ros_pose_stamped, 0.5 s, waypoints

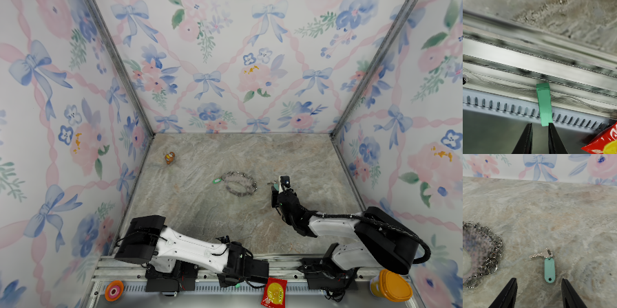R 307 -141 93, 90 7 -42, 9 -100 1, 45. L -30 70 65, 0 0 -100, 27 -96 0, 14. Camera -123 75 886, 63 0 -78, 0 -100 0
right_pose: {position: {x: 0.3073, y: -0.1405, z: 0.0934}, orientation: {x: -0.842, y: -0.040, z: -0.537, w: 0.017}}
right_gripper: {position: 0.0446}
left_pose: {position: {x: -0.0303, y: 0.0700, z: 0.0651}, orientation: {x: -0.991, y: -0.137, z: 0.002, w: 0.002}}
left_gripper: {position: 0.0144}

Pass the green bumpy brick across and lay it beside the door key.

left_pose: {position: {x: -0.0292, y: 0.0655, z: 0.0182}, orientation: {x: -0.991, y: -0.135, z: 0.002, w: 0.003}}
left_gripper: {position: 0.0478}
